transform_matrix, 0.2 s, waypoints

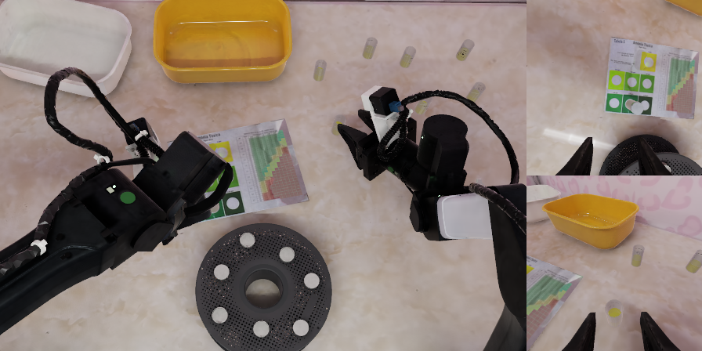R 451 -177 65, 74 57 -36, 60 -80 -2, 42. L 291 101 133, 43 -1 -90, 31 -93 17, 42. Camera 20 -6 877, 38 -2 -92, -1 -100 2
right matrix: 0.300 0.602 0.740 0.451 0.206 -0.798 0.566 -0.177 0.931 -0.017 -0.364 0.065; gripper: 0.042
left matrix: 0.844 0.314 0.435 0.291 0.355 -0.935 -0.014 0.101 0.402 0.167 -0.900 0.133; gripper: 0.042

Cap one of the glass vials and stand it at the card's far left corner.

right matrix: 0.267 0.632 0.728 0.455 0.216 -0.775 0.594 -0.170 0.939 -0.001 -0.343 0.066
left matrix: 0.883 0.399 0.248 0.261 0.415 -0.910 -0.016 0.072 0.219 0.117 -0.969 0.133
